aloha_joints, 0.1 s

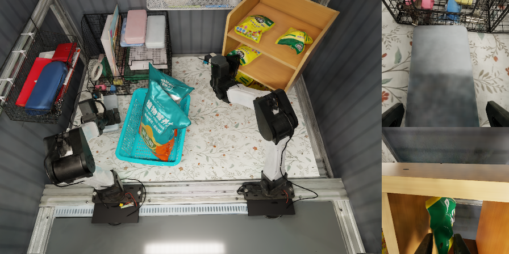R joints 26 113 74 25 59 -78, 521 -205 211, 83 -54 -15, 12 -8 99, 21. L joints 17 85 33 6 6 7, 354 390 51, 69 9 -72, 14 -99 1, 89. Camera -186 -5 936, 46 1 -89, -2 -100 -2
[0.292, 1.476, 0.575, 0.099, 0.097, 0.115, 1.00, 0.454, 1.973, 1.300, 0.440, 1.030, -1.368, 0.24]

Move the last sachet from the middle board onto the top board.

[0.292, 1.476, 0.575, 0.099, 0.097, 0.115, 1.00, 0.524, 1.874, 1.173, 0.547, 1.085, -1.435, 0.12]
